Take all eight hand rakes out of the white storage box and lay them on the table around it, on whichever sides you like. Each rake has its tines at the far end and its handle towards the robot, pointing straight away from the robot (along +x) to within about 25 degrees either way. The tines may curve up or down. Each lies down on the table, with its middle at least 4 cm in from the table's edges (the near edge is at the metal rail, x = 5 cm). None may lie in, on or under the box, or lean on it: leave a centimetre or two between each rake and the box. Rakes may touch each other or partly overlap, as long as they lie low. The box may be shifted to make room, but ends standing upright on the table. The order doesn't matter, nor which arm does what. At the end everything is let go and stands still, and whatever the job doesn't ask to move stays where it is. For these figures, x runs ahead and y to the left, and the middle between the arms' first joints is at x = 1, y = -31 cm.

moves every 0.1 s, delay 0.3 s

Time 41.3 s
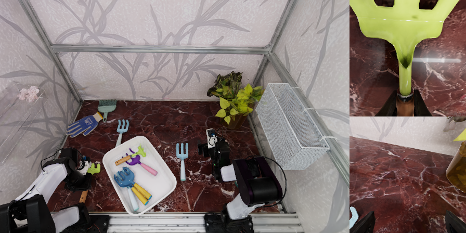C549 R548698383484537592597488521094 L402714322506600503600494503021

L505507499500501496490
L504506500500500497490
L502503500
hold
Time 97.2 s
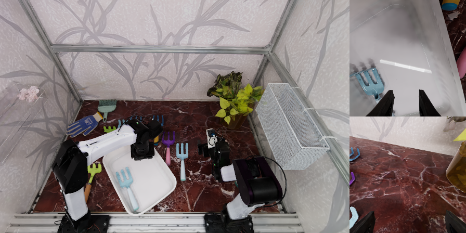C549 R548698383484537592597488521094 L466696344494600504597505523035

L473496441501480511500
L478496460502484508500
L481496474502488507500
L484496486502491504500
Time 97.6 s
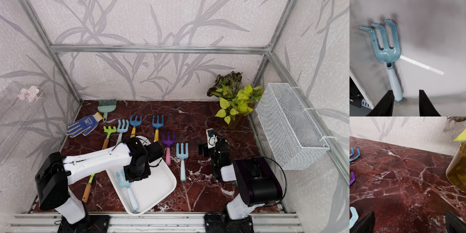C549 R548698383484537592597488521094 L462695322484599501592514537035

L487497492501494503500
L488497494501497503500
L489497494501498503500
L489497494501499503500
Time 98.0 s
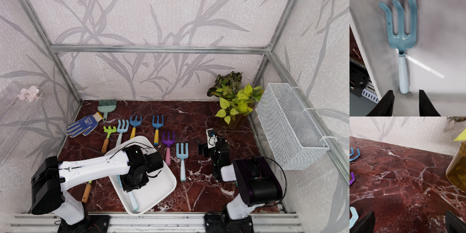C549 R548698383484537592597488521094 L460695317481598501588517545035

L490497494
L491497496
L494498498
L496499500
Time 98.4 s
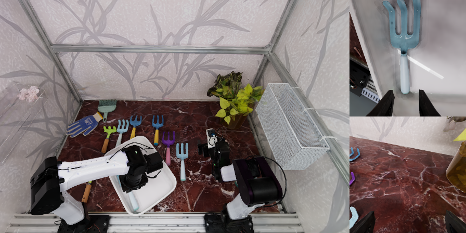C549 R548698383484537592597488521094 L458695316480598500587518547035

L498500500
hold
hold
hold
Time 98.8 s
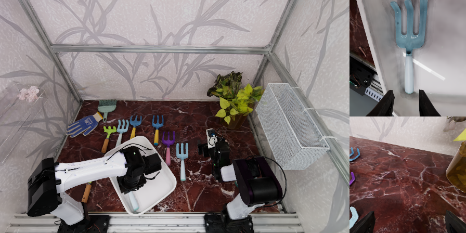C549 R548698383484537592597488521094 L457694315478598501586519547035

hold
L506507502502500499500
L511514504505501499500
L511527504507501502500
L510538504509501505500
L504543505508500506500
